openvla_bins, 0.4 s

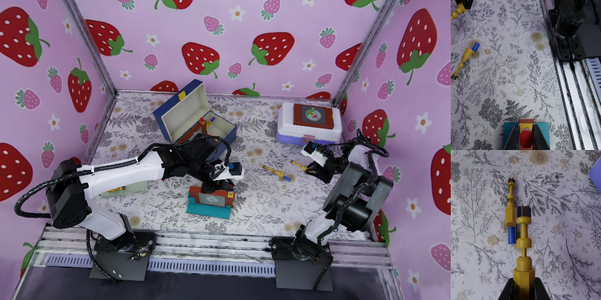R 316 75 922, -50 18 85, 57 -67 48, 18. L 16 119 795, 72 47 51, -15 82 -55, 11. Camera 911, 1 -56 -83

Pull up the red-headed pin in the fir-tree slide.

147 121 157 146 141 118 0 128 128 128 128 128 128 0
